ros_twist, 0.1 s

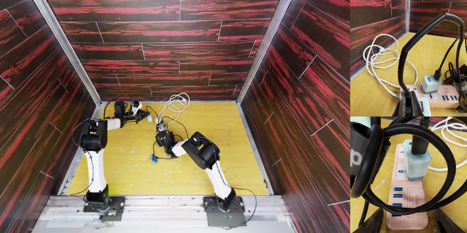R 413 24 27, 82 25 -51, 31 -95 3, 71. L 516 127 125, 30 -94 -18, -95 -31 3, 9. Camera -128 -64 891, 63 1 -78, 0 -100 -1

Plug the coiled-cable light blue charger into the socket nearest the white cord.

right_twist: {linear: {x: 0.002, y: 0.004, z: 0.000}, angular: {x: 0.00, y: 0.00, z: 0.00}}
right_gripper: {position: 0.071}
left_twist: {linear: {x: 0.000, y: 0.000, z: 0.000}, angular: {x: 0.00, y: 0.00, z: 0.00}}
left_gripper: {position: 0.000}
